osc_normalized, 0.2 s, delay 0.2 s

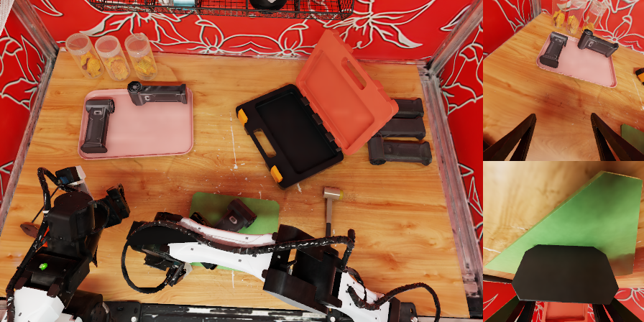R 176 42 32, 31 -34 -89, 69 72 -3, 68. L 253 294 102, 79 8 -61, 25 -95 20, 81. Camera -2 -4 852, 41 -1 -91, 0 -100 2

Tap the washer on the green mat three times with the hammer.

[0.006, -0.105, 0.104, 0.182, -0.098, -0.273, -0.22, -0.012, -0.030, 0.006, 0.013, 0.009, -0.035, -0.74]
